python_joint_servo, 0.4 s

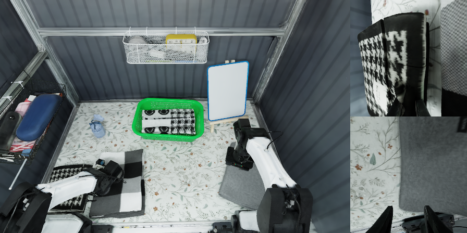R joints -2 78 62 -71 1 19, 228 -310 133, 4 -1 -100, -34 -94 -1, 42. L joints -27 77 27 -44 -48 -23, 186 345 40, 28 67 -69, 1 -72 -70, 14. Camera -122 -53 895, 64 -1 -77, -2 -100 -1
right.servo_j([-0.035, 1.362, 1.086, -1.239, 0.012, 0.324])
right.gripper.move(0.042)
left.servo_j([-0.469, 1.343, 0.463, -0.770, -0.832, -0.397])
left.gripper.move(0.014)

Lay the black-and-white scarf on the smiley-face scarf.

right.servo_j([-0.041, 1.376, 1.069, -1.253, 0.003, 0.320])
left.servo_j([-0.468, 1.351, 0.456, -0.779, -0.793, -0.404])
left.gripper.move(0.000)
